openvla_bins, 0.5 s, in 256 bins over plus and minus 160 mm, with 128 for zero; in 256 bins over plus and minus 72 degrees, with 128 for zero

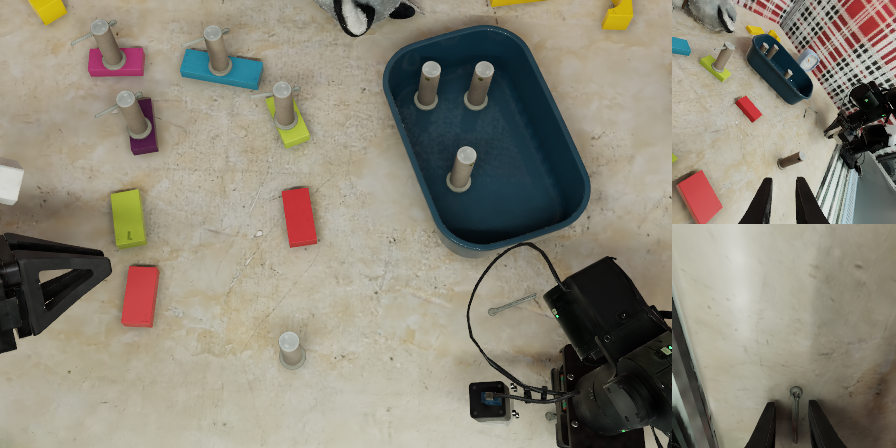R 225 186 827, -9 35 93, 2 -93 36, 21. L -206 35 723, 87 -23 43, 48 32 -82, 15. Camera 853, 0 -36 -93

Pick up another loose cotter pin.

129 129 127 127 128 128 57 128 128 128 128 128 128 42
